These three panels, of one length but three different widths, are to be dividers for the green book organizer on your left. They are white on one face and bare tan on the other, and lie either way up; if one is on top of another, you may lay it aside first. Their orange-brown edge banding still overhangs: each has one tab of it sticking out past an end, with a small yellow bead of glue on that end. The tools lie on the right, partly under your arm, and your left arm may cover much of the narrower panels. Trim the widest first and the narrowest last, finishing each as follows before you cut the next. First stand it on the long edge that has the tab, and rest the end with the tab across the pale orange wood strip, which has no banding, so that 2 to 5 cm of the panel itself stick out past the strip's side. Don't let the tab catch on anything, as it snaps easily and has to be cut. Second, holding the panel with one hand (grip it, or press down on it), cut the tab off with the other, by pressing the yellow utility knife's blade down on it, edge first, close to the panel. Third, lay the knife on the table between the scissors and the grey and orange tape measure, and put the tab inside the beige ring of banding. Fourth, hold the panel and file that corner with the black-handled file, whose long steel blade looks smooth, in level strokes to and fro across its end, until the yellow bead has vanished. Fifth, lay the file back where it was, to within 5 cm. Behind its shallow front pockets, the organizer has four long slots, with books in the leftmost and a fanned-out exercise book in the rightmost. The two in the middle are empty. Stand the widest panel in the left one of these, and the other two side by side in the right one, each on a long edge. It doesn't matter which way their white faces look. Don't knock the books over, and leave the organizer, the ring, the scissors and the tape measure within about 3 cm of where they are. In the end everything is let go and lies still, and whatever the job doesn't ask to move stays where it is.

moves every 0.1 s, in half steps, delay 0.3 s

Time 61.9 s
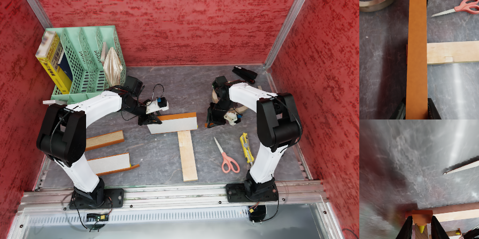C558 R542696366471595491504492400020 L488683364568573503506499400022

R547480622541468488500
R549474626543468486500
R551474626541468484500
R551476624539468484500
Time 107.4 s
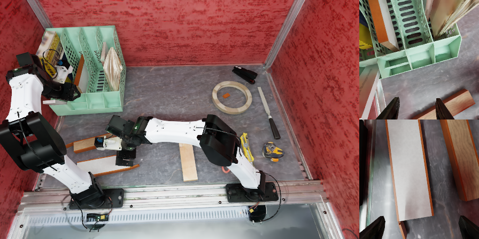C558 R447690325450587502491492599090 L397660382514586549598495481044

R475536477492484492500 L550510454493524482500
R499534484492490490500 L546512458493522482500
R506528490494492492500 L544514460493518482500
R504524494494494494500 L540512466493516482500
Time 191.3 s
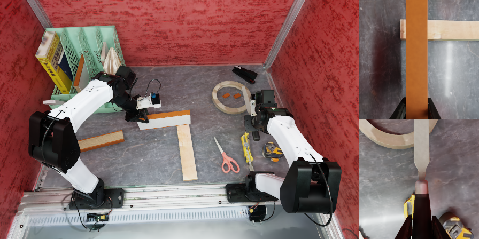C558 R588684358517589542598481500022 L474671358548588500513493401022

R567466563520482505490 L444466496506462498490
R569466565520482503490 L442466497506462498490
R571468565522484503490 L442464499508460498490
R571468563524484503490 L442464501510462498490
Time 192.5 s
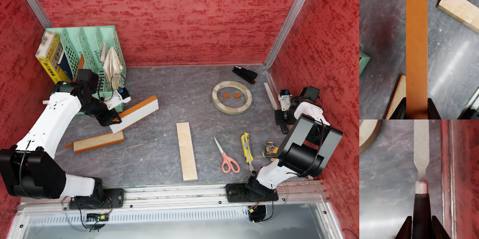C558 R622690369515588545598482503022 L447666354535591521562494422022

R506534544522492501490 L423472511512446503490
R506530542522492501490 L423472515514444503490
R503530532518494501490 L425474519514444503490
R499532524514494503490 L425476521514444503490
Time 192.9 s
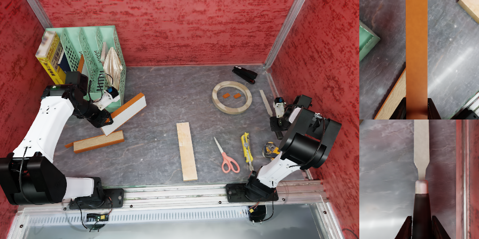C558 R621702369513589544598483504022 L437666353528593526577494437022

R497522516510496504490 L427474529518442503490
R493514512508496506490 L426476535520442505490
R492508508504496506490 L446474534520458505490
R492506506504496506490 L448470536522460505490
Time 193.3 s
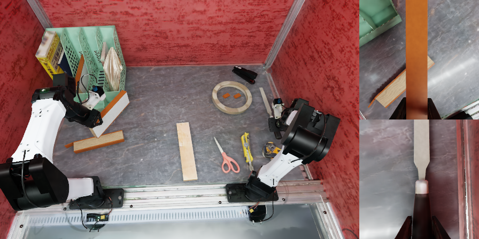C558 R623707372515586549598481504022 L425667353519594529591494460022

R492506506504496506490 L448470536522462505490
R492506506504496506490 L446472536522460505490
R492506504504496506490 L456472534520470505490
R492504502502496506490 L460474534520474505490
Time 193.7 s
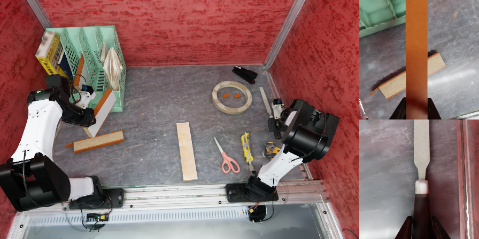C558 R623708373515585550598480504022 L418667354511594531598495480022

R492502502 L463476532520476505490
R494500502 L461474532520476507490
R496500502 L461474532520476507490
R496500502 L461474532520478507490
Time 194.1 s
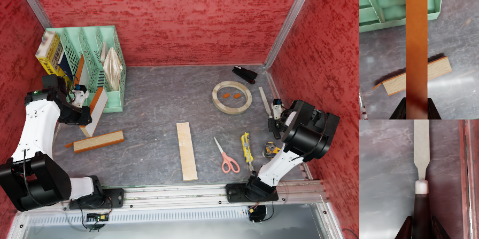C558 R622708373513585551598482505022 L414668354507594533600495493022

L459474532520478507490
L463474532520480507490
L469472533520484507490
L475470531520490507490
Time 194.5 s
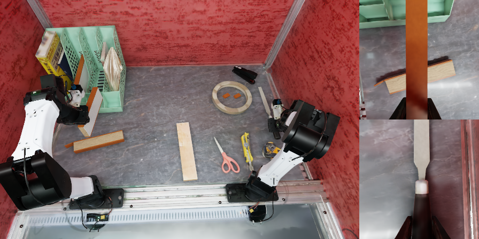C558 R622708373512585551598483505022 L411668355503594533600496502022

L475470529520492507490
L477468529520494507490
L477470529520494507490
L481470527520494507490
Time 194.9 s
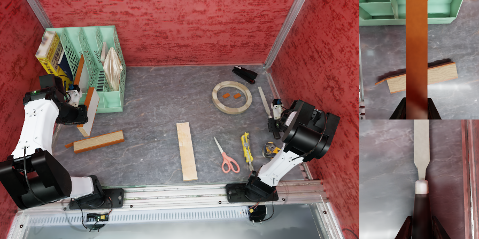C558 R622708373512585552598483506022 L410669355502594533600496507022

L487472523516496507490
L491476518514498505490
L496478510510500504490
L498482506506500502490
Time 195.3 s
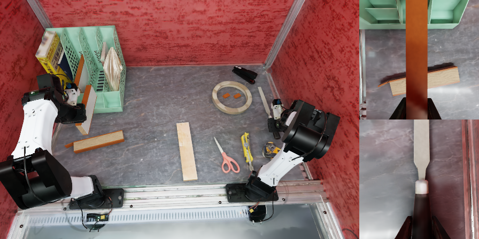C558 R622708373512585551598483506022 L408668357500593536600497509022

L500488502
hold
L502504498
L502504496
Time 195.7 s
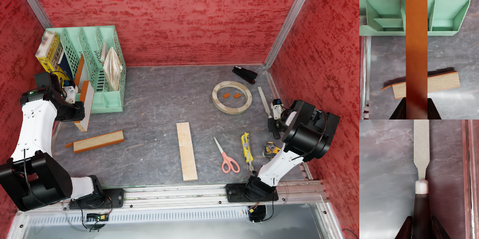C558 R622708373511585551598483506022 L407665359498591541600498510022

L502504496
L500504496
L500504496
L502504496
L502504496
L500504496
L500504496
L500504498
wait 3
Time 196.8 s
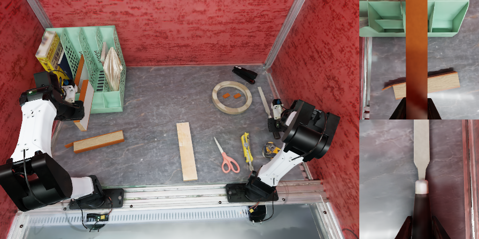C558 R622708373511585551598483506022 L407664359497591541600498510022

R502500500500500500519
R502498500500500500519
R500500500500500500517
R498502498
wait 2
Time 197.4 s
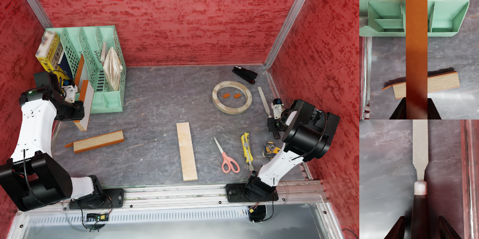C558 R622708373512585552598483506039 L407664359497591541600498510022

R494472498 L499504528
R490442498 L498504556
R488414497 L494502582
R494416504504500496500 L495492570506500502490
R478418505502502498500 L495486576512500503490
R458430498496502504500 L494482582512498503490
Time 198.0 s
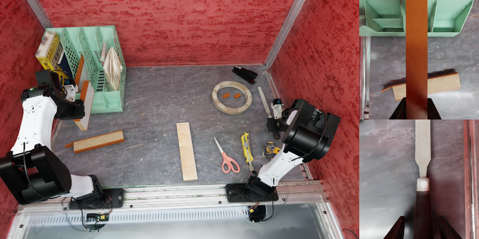C558 R621706372510586550599485506040 L406667362498593538599498510022

R446430496492504506500 L494486598510500502490
R442422499492506508500 L493490604510500502490
R438424497490508508500 L494490600508498502490
R434430493486510509500 L494490598508498502490
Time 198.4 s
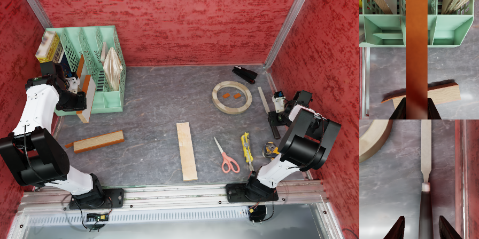C558 R617695374508586550599486508040 L405667372499593538599497510022

R452452488488510505500 L497488572508498502490
R455452486488512505500 L499490568506498502490
R450448488488512507500 L499492572
R438432493490510508500 L498492590
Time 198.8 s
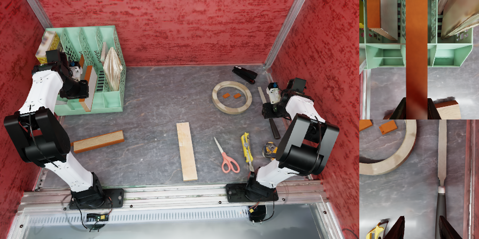C558 R607685376504589546599491509040 L403667387498592539600498510022

R454442496494510506500 L501496566
R478464489496510502500 L501502560
R499484484496510500500 L501500562
R504486490500508496500 L501498578
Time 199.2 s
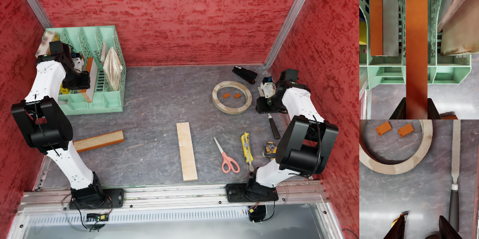C558 R597678376500592540600497508040 L402666399498591542599498510022

R506482496504506496500 L503500560
R508480500506504494500 L506504542
R506482502506504494500 L507502532
R504486502504502496500 L504498536
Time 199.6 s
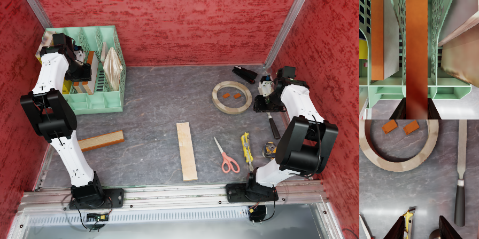C558 R595677374499593536600499506040 L401667410498590542599498510022

R502492502 L505502534
R500496504 L507504524
L507506518
L507504516
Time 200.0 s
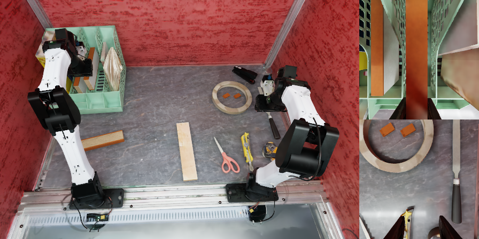C558 R596675374501593538600497504040 L400667417498591542599498510022

L507504516
L509502518
L509504518
L509504512
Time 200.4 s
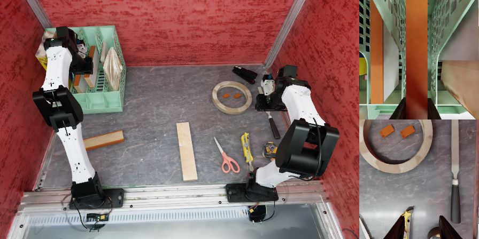C558 R596674374502592538600497504040 L400667420498591542599498510022

L510506504
L508506500
L508504500
L508502502
